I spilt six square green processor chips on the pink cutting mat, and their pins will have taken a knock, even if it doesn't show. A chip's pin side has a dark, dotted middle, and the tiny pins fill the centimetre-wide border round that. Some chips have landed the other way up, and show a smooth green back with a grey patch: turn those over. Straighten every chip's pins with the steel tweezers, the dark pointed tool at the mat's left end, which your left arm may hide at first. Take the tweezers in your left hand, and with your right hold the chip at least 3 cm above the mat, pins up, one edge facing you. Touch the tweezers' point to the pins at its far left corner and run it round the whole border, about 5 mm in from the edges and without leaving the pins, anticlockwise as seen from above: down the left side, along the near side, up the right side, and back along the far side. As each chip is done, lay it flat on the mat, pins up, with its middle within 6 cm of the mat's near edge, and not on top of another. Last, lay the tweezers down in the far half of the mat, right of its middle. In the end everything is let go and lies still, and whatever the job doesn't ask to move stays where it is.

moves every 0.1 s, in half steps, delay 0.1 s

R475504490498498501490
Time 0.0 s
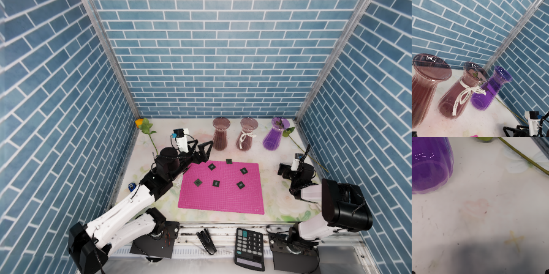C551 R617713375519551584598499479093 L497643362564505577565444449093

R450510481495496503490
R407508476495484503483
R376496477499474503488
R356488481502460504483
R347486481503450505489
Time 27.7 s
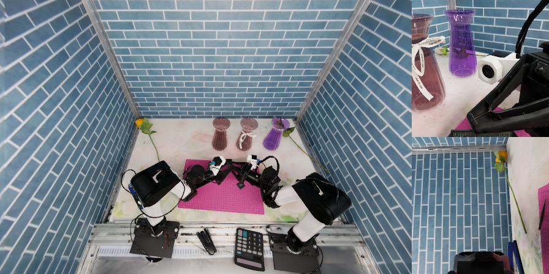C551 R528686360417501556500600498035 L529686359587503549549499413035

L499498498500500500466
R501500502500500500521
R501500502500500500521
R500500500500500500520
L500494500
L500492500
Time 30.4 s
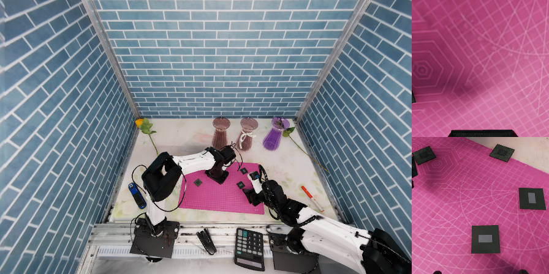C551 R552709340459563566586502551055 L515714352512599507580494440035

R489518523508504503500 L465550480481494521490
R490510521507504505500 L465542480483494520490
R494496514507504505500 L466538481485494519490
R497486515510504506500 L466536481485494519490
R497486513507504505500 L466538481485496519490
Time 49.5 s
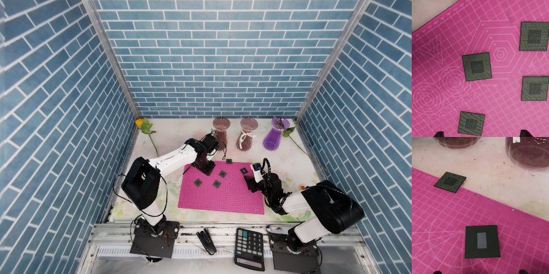C551 R558717364464549579591501541055 L498701362514597518581499442055

R472498559513492504500
R478498545514494502500
R483498533513496503500
R491498518509498500500
R496498509506498499500
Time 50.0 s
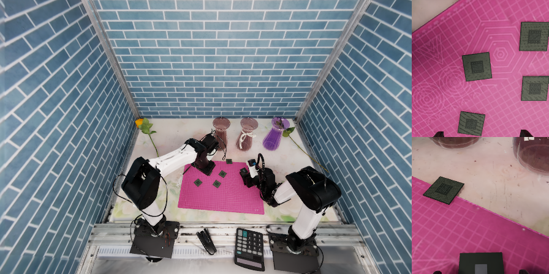C551 R555722372462549578590502543055 L498701362514597518581499442055

R498494505506498499500
R497496504506498499500
R497498504
R499502503504498498500
R500506500
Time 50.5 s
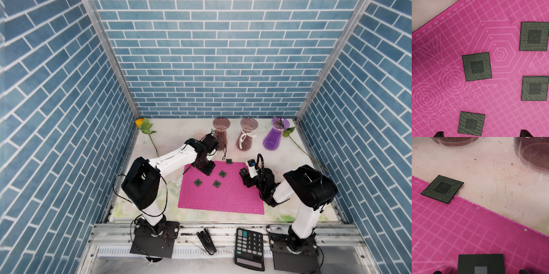C551 R554722372462548579590501543055 L498701362514597518581499442055

R501510497498498496500
R500512496
R502516495
R502520495496500496500
R503522492494500496500
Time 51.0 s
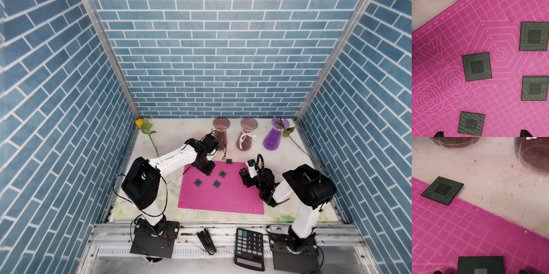C551 R554722372461547579590501543055 L498701362514597518581499442055

R504522489493500495484
R504520487493500495484
R503518487494500496485
R504514489494500496494
R500500491496500500463
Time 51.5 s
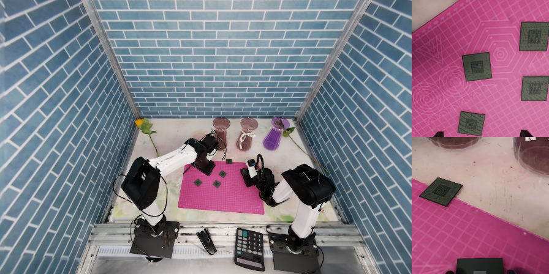C551 R554722373462547579590501543036 L498701362514597518581499442055

R497484495499500503464
R491464487489502522466 L549488534520506478500
R487442480480506539466 L598476565540510455500
R478418475481508564466 L627472579554516439500
R477414472482508579490 L639468580562520428500
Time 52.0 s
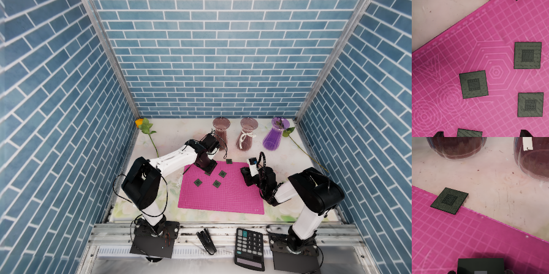C551 R553716372458546578590512542035 L504702366523594526580497440055

R472436467475506584490 L625466560562522428500
R469448466472502586490 L610460545562522428500
R463450472472500586490 L591450521560524429500
R460450475472498586490 L579438505560524429500
R455448473470494582490 L561420487563524430500
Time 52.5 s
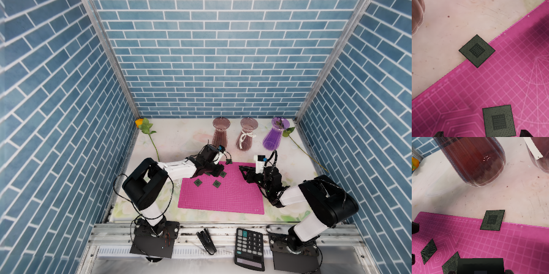C551 R547705368441532574571563530035 L518710369556570544570490429055

R452450468469490581490 L548402476565526429500
R449446470468486579490 L534376469568524427500
R450444472467486577490 L521356467572522425500
R450440476468484574490 L513336460570520426500
R452434482469484572490 L509326451571522428500
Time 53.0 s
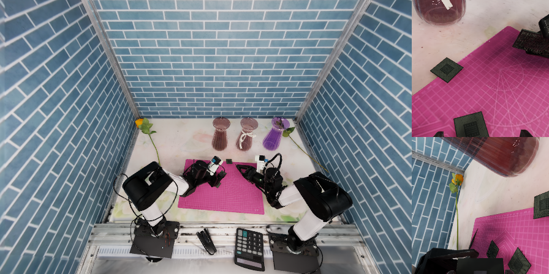C551 R540699365427518566534593512035 L519706361577538551558490419055

R449432483470484565490 L508348458558518442500
R444430482469482558490 L505374466546514454500
R446430478482484540490 L505404479533510468500
R455434478495488525490 L504424487524506477500
R472446485505494513490 L504438491520506481500
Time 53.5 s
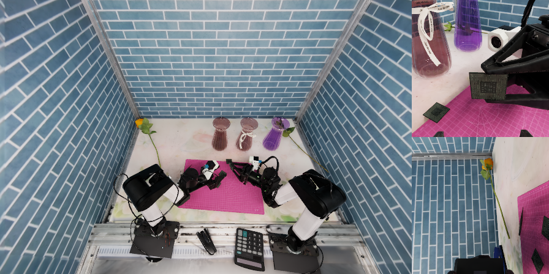C551 R531692362419507558505600495035 L520694356585514550551495414055

R485458492506498508490 L503446492517504485500
R496476500506502504490 L503454492515504486500
R497484499 L503456492513504487500
R497482499505502502490 L502462495512504487500
R497482499505502502490 L503470496509502491500
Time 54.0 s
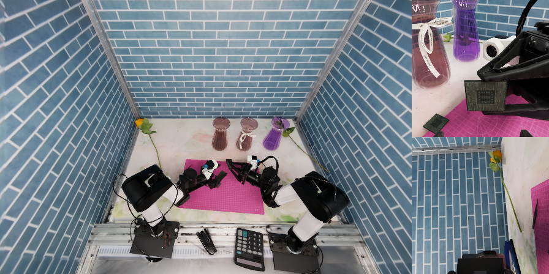C551 R529688361417504556501600495035 L520689355587506549550497413055

R499482498505500502490 L501482497506502495500
R500486500 L500492500
R500492500
hold
L498504501
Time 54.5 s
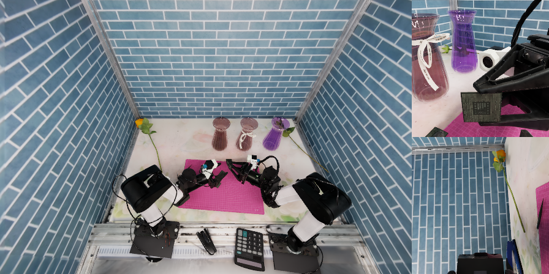C551 R528686361417502556500600497035 L521686355587502548548498413055

L498504501
L500504500
L500504500
L500504500
L499504503
L499504503
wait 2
L519510515497496504500
L535518534495492507500
L548516541495494507500
L548514541494494505500
L534504523496498502500
L524496508500502500500
L515498503
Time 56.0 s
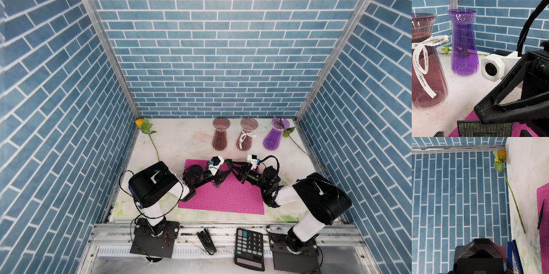C551 R528686361417502556501600497035 L528686359587503549549499413055

L509500504
L509502504
L509502504
L509502504
L510502506
L507504505
L506506504
L503508501
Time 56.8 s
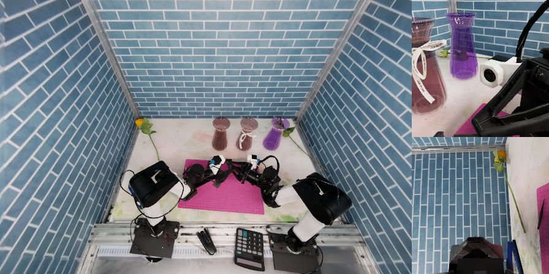C551 R528686361417502556501600498035 L529685360587503548549499413055

L502504499
hold
hold
hold
hold
L498500501501500497460
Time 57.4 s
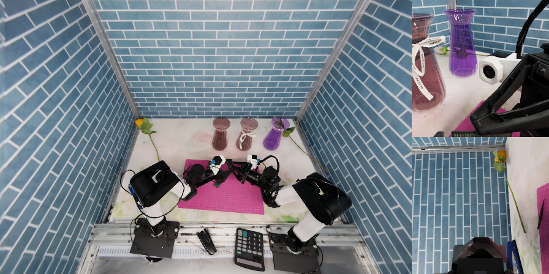C551 R528686361417502556501600498035 L529686360588504548548498412055

L498500501501500497460
L498498501501500497463
L498496501502500499466
L498496501502500499466
L500498500502500499466
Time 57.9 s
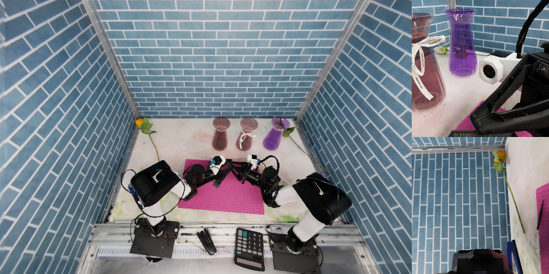C551 R528686361417502556501600498035 L529686360588504548548498412035

R500500500501500502521 L500496500
R500500500501500502521
R500500500501500502520
hold
hold
hold
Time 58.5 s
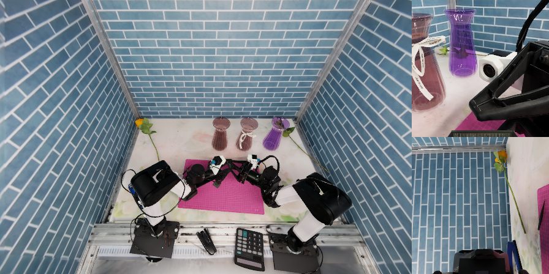C551 R528685361417501556500600499055 L529686360588503548548499412035

R513510495499498498500 L467524483492498506490
R527518491501494497500 L435552468485498514490
R538532492505494484500 L402596444457488544490
R545548495511496472500 L384620435434478569490
R537552493517496462500 L403582446433476572490
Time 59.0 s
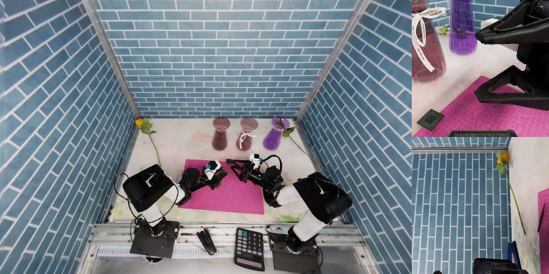C551 R533686362417501556503600503055 L519692353585519549551495414035

R529552490521496458500 L413572457432472575490
R521550485522496455500 L421584455425472583490
R519546484524496454500 L418574454425472583490
R517544489524498454500 L414578450424472585490
R520546495524500454500 L408590448425472587490
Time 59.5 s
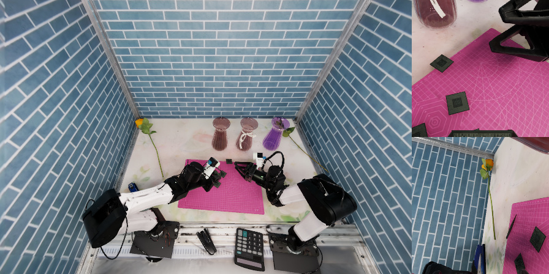C551 R537690362418510557525595520055 L512692349567558547563490423035

R516544496524500454500 L408598443425472587490
R515538499525500456500 L408592442429474585490
R508530498527496455500 L415574447436474577490
R502524499529494456500 L423558454441474570490
R501524497529492456500 L438564462450474552490
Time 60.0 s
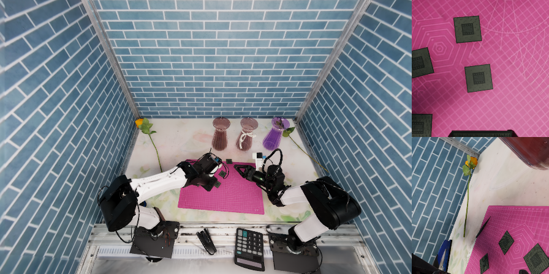C551 R538695363421519559546582535055 L505703344530592523575492434035

R501526497527492457500 L450572467457476540490
R501528493527490455500 L449580465464480534490
R501528493527490455500 L451578465466486535490
R501526493527488455500 L451564469472488532490
R501528493525488456500 L452552471475490531490
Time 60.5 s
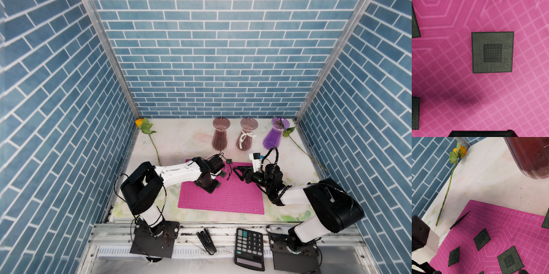C551 R538698362423526559560563550055 L503716342513599508580494440035

R499530494524486454500 L455532473480492523490
R498530492524486454500 L458522474484492522490
R500530491524484454500 L459516476485492519490
R500532491523484457500 L459518476485492519490
R502540490520482456500 L458520474484494522490
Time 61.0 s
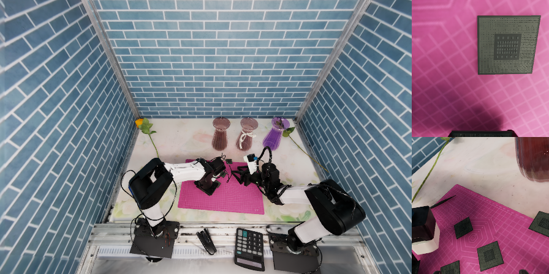C551 R537702362427536557568535565055 L501722341507600503581496441035

R499548489518482455500 L458520474484494522490
R496550488518480455500 L463514476488496520514
R496554488518480455500 L469508478492500515514
R495552489517482458500 L468496481493496513513
R493548490519482461500 L465490484492492511500
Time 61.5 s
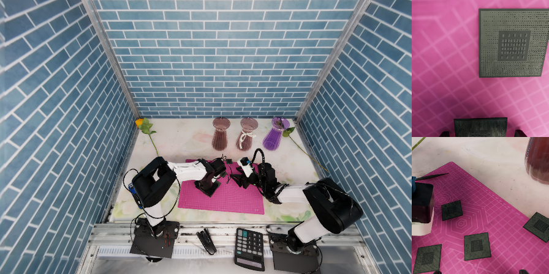C551 R535708361430544556565509575055 L501724340505600501581497441047

R490540494511488477500 L472472489498494505500
R491534496503496492500 L479456495504498498500
R487526500499498498500 L452446524521504489500
R484520504 L419444552538510483500
R484516504497498499500 L393454563556510469500
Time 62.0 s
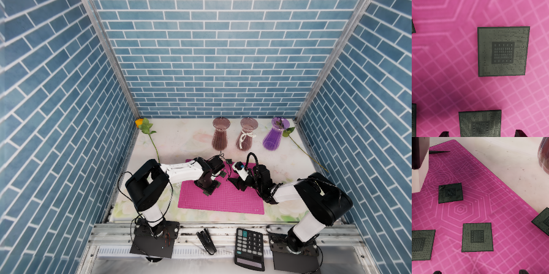C551 R533714360431548554562500579055 L499716345516598512580494440048

R488512506 L392462561569512458500
R493506504 L403466552578514454492
R497506499 L416464551582518449492
R499508498 L421470551572516457489
R498508496 L422476551564514463493
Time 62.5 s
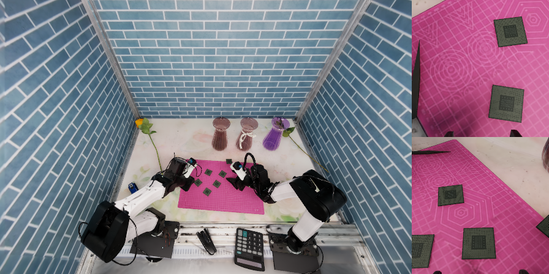C551 R531714362431548554561500579055 L474712356541574554581498441038

R498508496 L436490537542508476490
R498506496 L445506519521502485494
R501506497 L476504506509506491500
R501506497 L497504495504508494500
R501506497 L510504488502508495500
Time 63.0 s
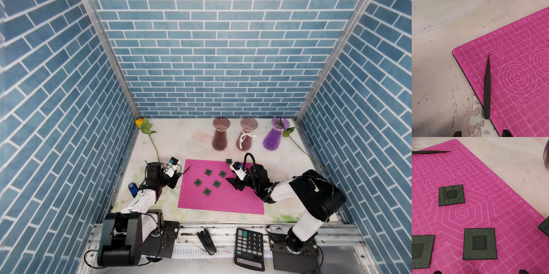C551 R531715361431548554561500579055 L461712363545560566583499444029

R501504497 L509506487500506496500
R501504497 L505512484496504497500
R501504497 L505512484494504496500
L502512486495502498500
L501508488
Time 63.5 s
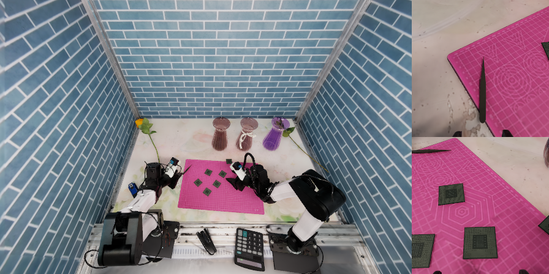C551 R531715361431548554561501579055 L463711363548558566581500442029

L500510491
L499508494
L500508496
L498506496
L499504498
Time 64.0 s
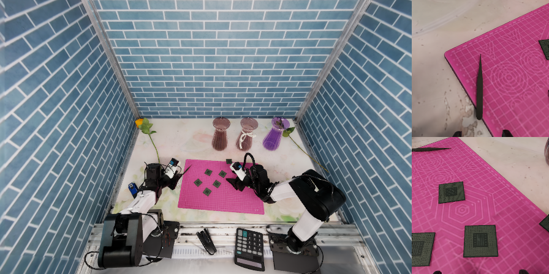C551 R531715361431549553561501579055 L463712361548558565581499441029

hold
hold
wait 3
R484500517504500503500 L502494517508496498500
R465502533509500504500 L506488533514494497500
R454506541509500504500 L513486547522494495500
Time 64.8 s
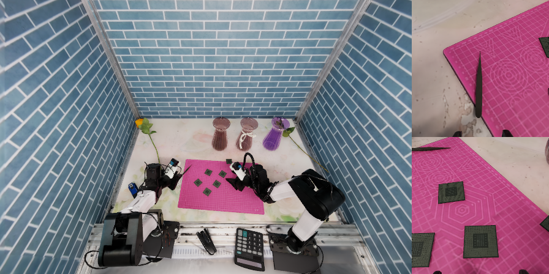C551 R530716362431549553561501579055 L463713362548559565581498442029

R452502542512500505500 L518482558530496494500
R466500535512502505500 L520482557531496491500
R478504527509502504500 L520478557533496490500
R490506516505502502500 L520472557534496492500
R496504511 L519474555530496494500
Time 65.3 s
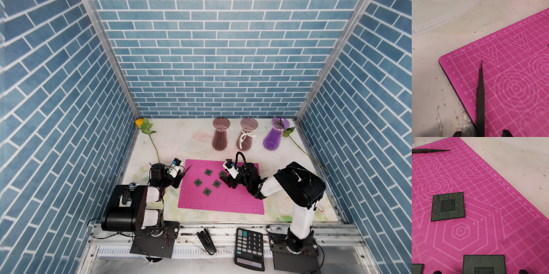C551 R523722367430549552559501580055 L467718368550554568581498441029

R499500507504504503500 L517472556529496494500
R499500507 L516468559526496494500
R501502506503502501500 L513468556522496495500
R500504504 L513468552521496496500
R502506504502502499500 L509476540517496498500
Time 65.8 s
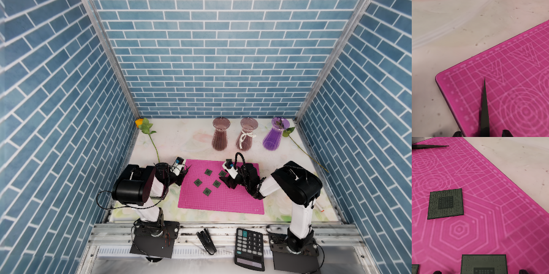C551 R523723367430549552560501580055 L470720373551549570581500441029

R502510504 L508486529513496498500
R503514501499502498500 L505490522508496498500
R504518500 L504490521506496499500
R505522497496502496500 L501488520506496499500
R507526496495502494500 L503490519505496497500
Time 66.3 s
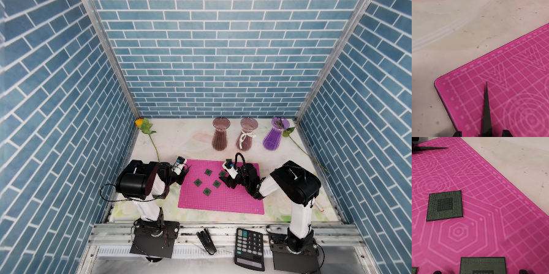C551 R522723367429547552560500580055 L470722374551550570581500441029

R508524494495502494484 L502494517
R510524493493502495484 L501494515504498498500
R510520493495502494485 L501494515
R511516495495502494494 L502498513502498499500
R503500492498498496462 L503502510
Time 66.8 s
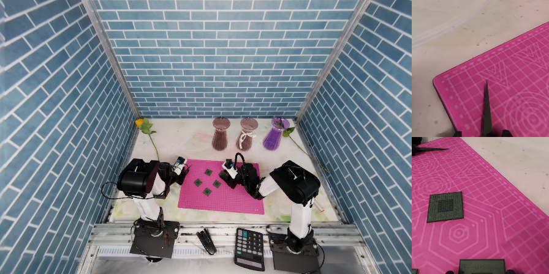C551 R522723367429547552559500580036 L470723374551550570581499441029

R497484490501492497464 L502504508499498498500
R511474463496466497466 L501508506497498499500
R522466437494440496466 L502512504
R537458427496424500466 L503516501494498501500
R548462422496416504490 L502520499491498500500
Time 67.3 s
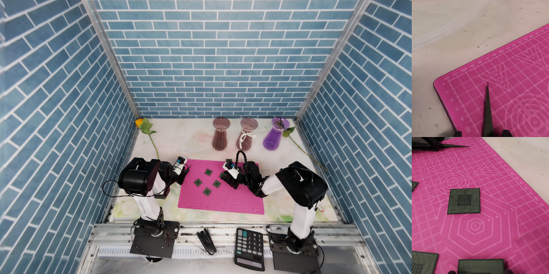C551 R525718363421549538544502590035 L470723375552549570581500441029

R543474426496420506490 L499524489489498501482
R543480429495426507490 L496526479487500502482
R538478443498452505490 L498524479487502502487
R535474458500474504490 L501520479489502501500
R523482461500486504490 L504496496497500499491
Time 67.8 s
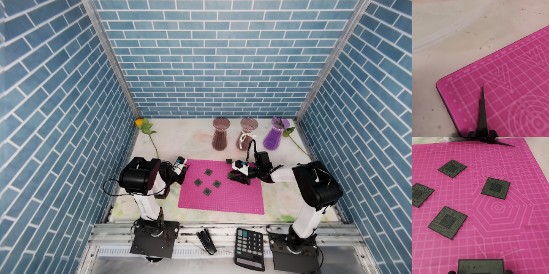C551 R534714359413548511513502599035 L470723375551548571581501441008

R511484470500490504490 L506470512505498497493
R507492474497492504490 L505466511506498499494
R505496475495494503490 L502462513510498502494
R506494477496496504490 L512454501510508515494
R505494479496496504490 L523450488509516531494
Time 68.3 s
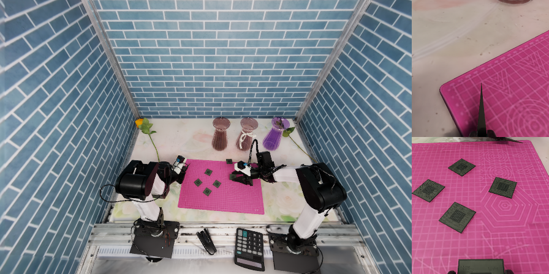C551 R535713357413548509511500599035 L470719375551548571581502441007

R504496482496496504490 L546434488524530544494
R503498487 L557432493536538553494
R502500490 L558456491536540558494
R501502493 L557466489538540561494
L557470489537540551494
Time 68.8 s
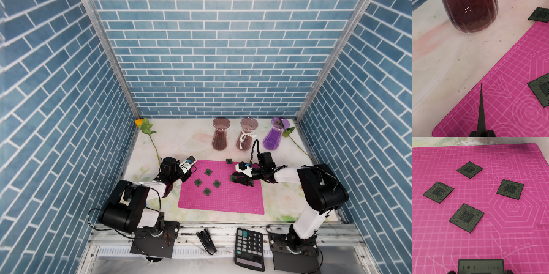C551 R535712355412546507509502600035 L481708372556548567560532427007

L560468490535540543494
L538474501527526527494
L520474508519512515494
L506476512514502506494
L504476516513498503494
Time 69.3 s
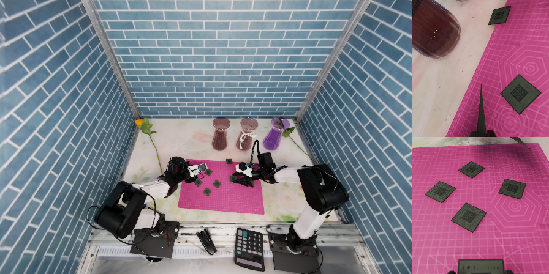C551 R535712355412546507509502600035 L490707368560553561534552422007

L505472518512498501494
L505472518511498499494
L505472515510498497494
L505478509507498496494
L504486504
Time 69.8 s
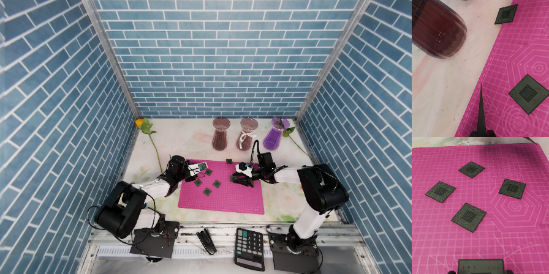C551 R535712355412546507509502600035 L489705369558551563535555424007

L504490503
L502494504
L502494504
L502494504
L501496502
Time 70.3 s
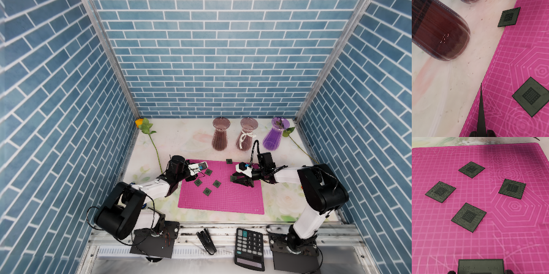C551 R535712355412546507509502600035 L490704370559550564535556425007

hold
L517500494512516523494
L532502488524532548494
L549506482532542562494
L549520477530544568494
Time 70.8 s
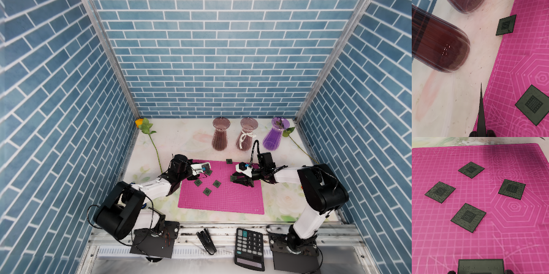C551 R535712355412546507509502600035 L496700369561549563518568429007

L552528474528540569494
L556532474527538567494
L562532468521530554494
L563532466515524542494
L545544452499522530494
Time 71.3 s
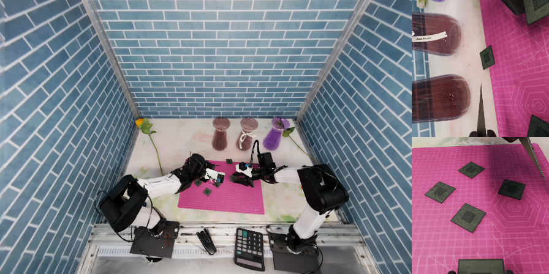C551 R535712355412546507509502600035 L511699364561555557481580443007

L527550443487524522494
L504540455486516516494
L495528469490508512494
L494522479494506510494
L495518480496504509494
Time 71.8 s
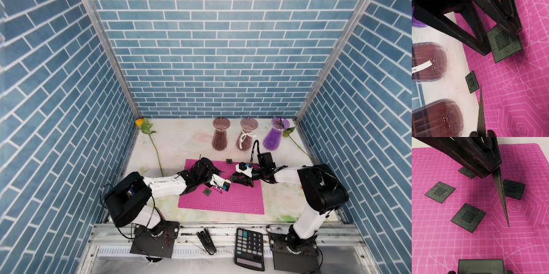C551 R535712355412546507509502600035 L517702358563560550470578445007

L492518484496504509494
L490518485496502509494
L487516488496502509494
L488516490496502509494
L488516490495502507494
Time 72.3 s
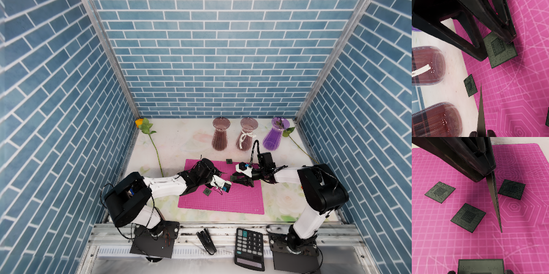C551 R535712355412546507509502600035 L518702357563560549469578445007

L488516490495502507494
L491512491496502506494
L494510492
L496508496
L496506497
